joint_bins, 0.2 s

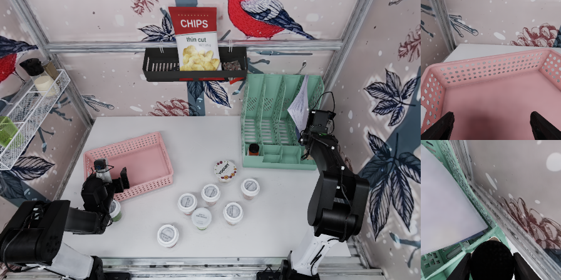R joints -14 102 80 -23 20 18, 458 -474 173, 55 -47 -68, -64 -77 1, 42. L joints 1 89 15 59 -7 -1, 370 325 102, 95 12 -28, 12 -99 -3, 85. Camera -124 -59 875, 64 0 -76, 0 -100 -1

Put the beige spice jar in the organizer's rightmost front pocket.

128 133 115 146 128 128 116 128 128 128 128 128 128 255
